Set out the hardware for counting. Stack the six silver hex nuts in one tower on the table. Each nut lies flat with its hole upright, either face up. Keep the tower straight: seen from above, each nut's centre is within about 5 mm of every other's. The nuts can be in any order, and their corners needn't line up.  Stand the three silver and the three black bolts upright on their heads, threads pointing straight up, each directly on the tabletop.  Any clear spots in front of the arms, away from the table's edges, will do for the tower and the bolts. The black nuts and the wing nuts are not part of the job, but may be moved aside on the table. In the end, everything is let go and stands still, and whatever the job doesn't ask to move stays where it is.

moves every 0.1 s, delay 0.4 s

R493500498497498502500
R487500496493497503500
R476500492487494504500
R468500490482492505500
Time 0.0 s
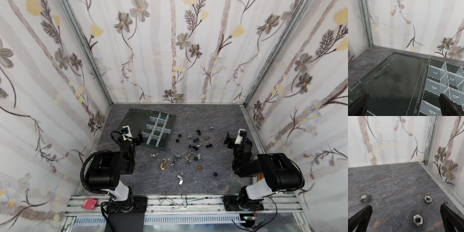C551 R603700368522517596598498478094 L437698373489516598598488513094

R464507489476491505493
R465516485471492504493
R465524481467492502491
R466525478466492501494
R467520477467492500492
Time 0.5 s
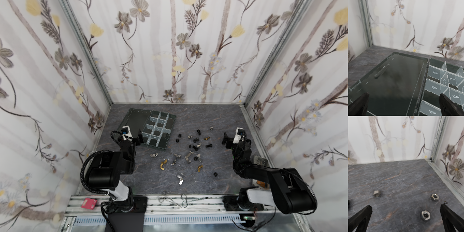C551 R595696367514524596599500486092 L437698373489516598598488513094

R467515477469492500494
R466512476470492499492
R465513475470491499494
R466513474470491498492
R466511474470491497494
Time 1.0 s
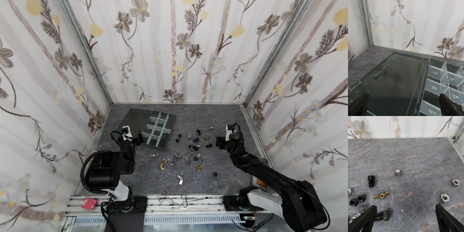C551 R580698363501554584600500499079 L437698373489516598598488513094

R466509474471491496492
R466507474471491496494
R467506473471492495492
R468505472472492494494
R468505471472491493492
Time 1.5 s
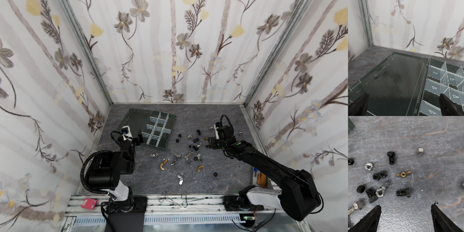C551 R565700357492579561599499513067 L437698373489516598598488513094

R469505470472491492494
R470504470472491491492
R471503470472491491494
R472509468472491490492
R474514468472491489494
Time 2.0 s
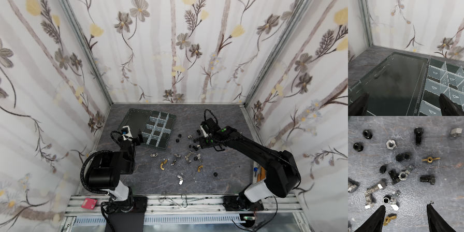C551 R550701352491594533596500527054 L437698373489516598598488513094

R485513472478494490500
R490514474481495491500
R494512476484495491500
R491512480485495492500
R490513482487495493500
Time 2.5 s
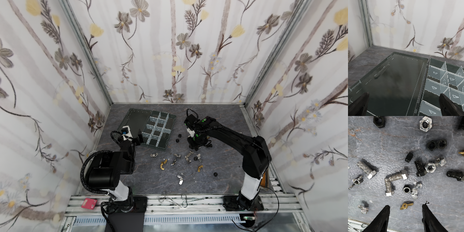C551 R534704347497600504592501539043 L437698373489516598598488513094

R495510483488496494500
R497506485490496494500
R498504486491496495500
R498504487492496495500
R499505486492496495500
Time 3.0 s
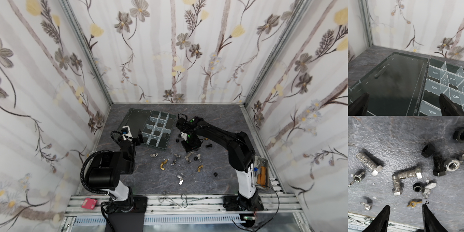C551 R529711343505599490590500543043 L437698373489516598598488513094

R499505486492496495500
R498506486492496495500
R500504487493497495500
R502501488494498496500
R504499489494498496500
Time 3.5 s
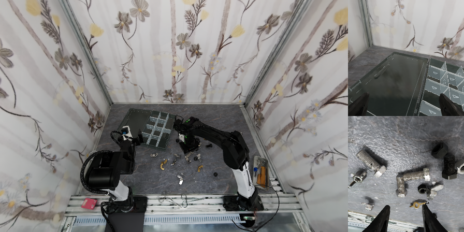C551 R527713342508599485589500545043 L437698373489516598598488513094

R504498490495498496500
R504498490495498496500
R504499490495498496500
R504500491496498497500
R503500493497499498500
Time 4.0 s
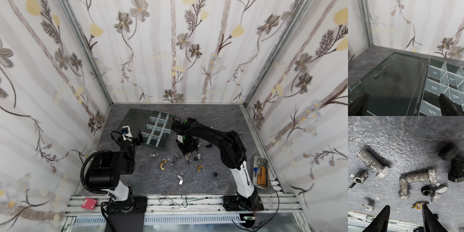C551 R526715341509598482589500546043 L437698373489516598598488513094

R502499496
R501500498
hold
hold
hold
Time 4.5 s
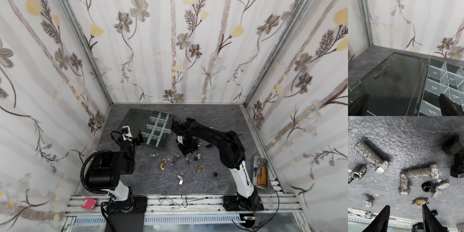C551 R527714339512597479588500548043 L437698373489516598598488513094

R500509498493500496486
R500518496486500492486
R500517496487500493492
R504518494491500495500
R507510494495501497500
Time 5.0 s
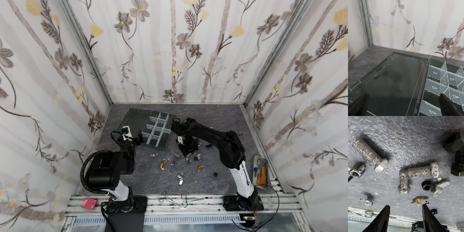C551 R527714338513597478588499548040 L437698373489516598598488513094

R504508498
R504512499
R504514499
R504516500
R504515500
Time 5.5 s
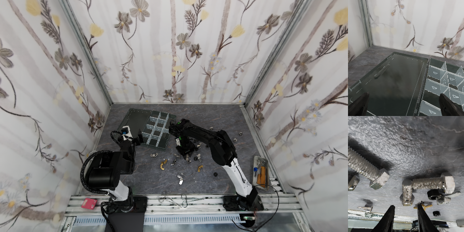C551 R525721338518593468588499548029 L437698373489516598598488513094

R503515500
R503514500
R503512501
R503509501
R502507502
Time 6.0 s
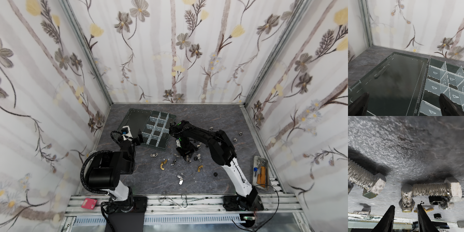C551 R526724337519592467588499548029 L437698373489516598598488513094

R503506501
R503506501
R503505501
R503505501
R502503500
